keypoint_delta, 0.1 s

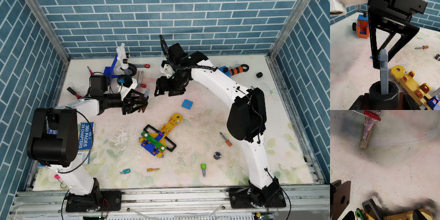R -17 707 501, -49 87 6, 84 46 30, 66. L -99 699 466, 93 29 21, 26 -16 -95, 48. Camera 833, -1 86 51, 100 1 0

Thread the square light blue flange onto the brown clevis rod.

R521518514534531523543506481 L520501496493514528498491502
